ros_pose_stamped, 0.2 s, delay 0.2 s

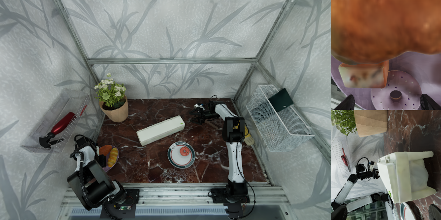R 472 -133 105, -4 98 -20, -1 -20 -98, 92. L 150 474 47, -4 22 -98, 25 -94 -22, 75. Camera -108 53 898, 63 0 -77, -1 -100 0
right_pose: {position: {x: 0.4719, y: -0.1333, z: 0.1046}, orientation: {x: -0.773, y: -0.009, z: 0.016, w: 0.634}}
right_gripper: {position: 0.0923}
left_pose: {position: {x: 0.1502, y: 0.4736, z: 0.0469}, orientation: {x: -0.986, y: -0.125, z: 0.004, w: 0.110}}
left_gripper: {position: 0.0747}

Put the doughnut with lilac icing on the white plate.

right_pose: {position: {x: 0.4719, y: -0.1332, z: 0.1044}, orientation: {x: -0.774, y: -0.009, z: 0.016, w: 0.633}}
right_gripper: {position: 0.0936}
left_pose: {position: {x: 0.1432, y: 0.4678, z: 0.0247}, orientation: {x: -0.987, y: -0.124, z: 0.020, w: 0.100}}
left_gripper: {position: 0.0745}
